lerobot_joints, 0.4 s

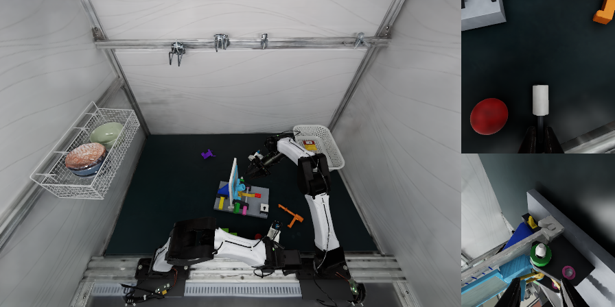R joints 17 139 115 -80 -58 3, 372 -47 98, -35 78 -52, -9 -58 -81, 35. L joints -91 117 77 -38 -27 -64, 73 -109 21, 46 -18 -87, -39 -92 -2, 11. Camera -134 37 862, 65 1 -76, 0 -100 -1
{"right_j1.pos": 17.1, "right_j2.pos": 138.8, "right_j3.pos": 115.4, "right_j4.pos": -80.3, "right_j5.pos": -58.1, "right_j6.pos": 3.5, "right_grip.pos": 37, "left_j1.pos": -91.2, "left_j2.pos": 117.3, "left_j3.pos": 76.9, "left_j4.pos": -37.8, "left_j5.pos": -27.4, "left_j6.pos": -64.5, "left_grip.pos": 12}

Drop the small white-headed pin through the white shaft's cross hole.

{"right_j1.pos": 17.1, "right_j2.pos": 138.8, "right_j3.pos": 115.4, "right_j4.pos": -80.3, "right_j5.pos": -58.1, "right_j6.pos": 3.5, "right_grip.pos": 36, "left_j1.pos": -91.2, "left_j2.pos": 117.3, "left_j3.pos": 76.9, "left_j4.pos": -37.8, "left_j5.pos": -27.4, "left_j6.pos": -64.5, "left_grip.pos": 21}
